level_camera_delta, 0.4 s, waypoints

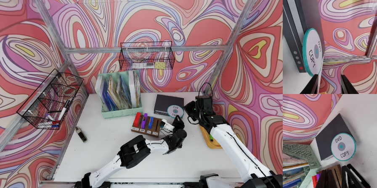R 262 601 467, -9 60 80, 56 69 -46, 0. L 223 731 473, 19 4 98, 13 -99 1, 36. Camera 843, -2 71 70, 100 3 0

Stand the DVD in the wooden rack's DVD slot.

R500492503503500501500 L492547503502496486499
